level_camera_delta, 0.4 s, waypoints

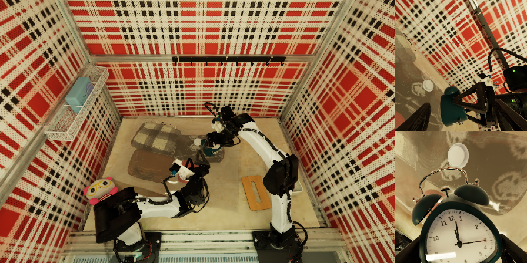R 92 731 501, -40 91 11, 89 36 29, 86. L -6 666 395, -6 -4 100, 55 -83 0, 76. Camera 912, 1 78 63, 100 -1 0

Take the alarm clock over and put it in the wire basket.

R451447486505517517489 L500500500500500500501
